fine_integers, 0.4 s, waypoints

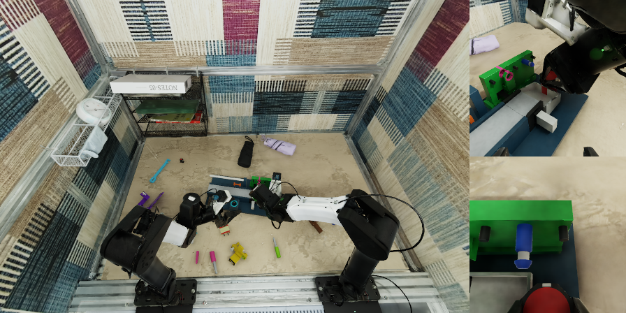R 332 -91 53, 70 -15 -70, -20 -98 1, 36. L 267 70 103, 39 -89 -23, -92 -40 1, 53. Camera -109 69 863, 63 0 -78, -2 -100 -1
33165,-9128,5254,28061,-2820,11785,3588,26728,7018,10267,17086,-11109,13439,5265

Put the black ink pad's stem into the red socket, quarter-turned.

33108,-9112,5311,28172,-2833,11718,5256,26706,6982,10364,17117,-11117,13363,5264
